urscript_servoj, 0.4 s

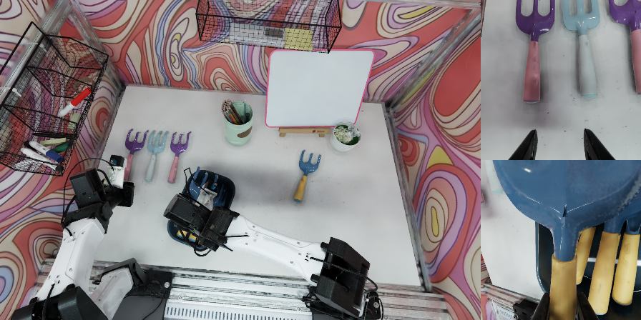R joints 71 116 93 -38 4 84, 181 167 115, 24 43 -87, -19 -85 -48, 22. L joints 25 64 29 -17 12 24, 275 391 89, 63 6 -78, -1 -100 -9, 43. Camera 35 18 857, 42 2 -90, 9 -100 2
servoj([1.2336, 2.0252, 1.6233, -0.6576, 0.0768, 1.4583]) # right
rq_move(193) # right
servoj([0.4309, 1.1176, 0.5069, -0.2964, 0.2103, 0.4237]) # left
rq_move(137) # left

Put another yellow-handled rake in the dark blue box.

servoj([1.2252, 2.0673, 1.5022, -0.4654, 0.0669, 1.4468]) # right
rq_move(255) # right
rq_move(135) # left
